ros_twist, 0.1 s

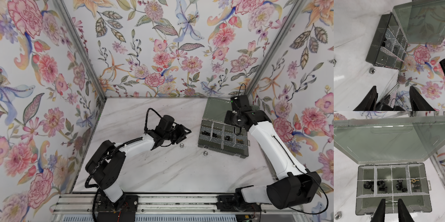R 353 -291 248, 58 -20 -79, -32 -95 0, 19. L 314 -54 161, 31 -81 -50, 18 -47 87, 49. Camera -126 57 890, 64 0 -77, 0 -100 0

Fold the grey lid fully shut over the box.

right_twist: {linear: {x: 0.142, y: -0.080, z: 0.125}, angular: {x: -0.04, y: -0.13, z: 0.02}}
right_gripper: {position: 0.018}
left_twist: {linear: {x: 0.000, y: 0.000, z: 0.000}, angular: {x: 0.00, y: 0.00, z: 0.00}}
left_gripper: {position: 0.050}
